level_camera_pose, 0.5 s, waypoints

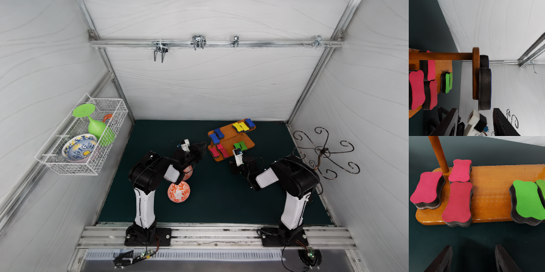R 174 848 539, -35 49 80, 92 1 39, 48. L 0 734 564, 70 1 71, 2 -100 -1, 40. Camera 875, 0 75 66, 100 0 0
R544712385465549580592501539048 L500684391570501571502400499040

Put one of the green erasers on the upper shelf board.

R558711392474548584595500530049
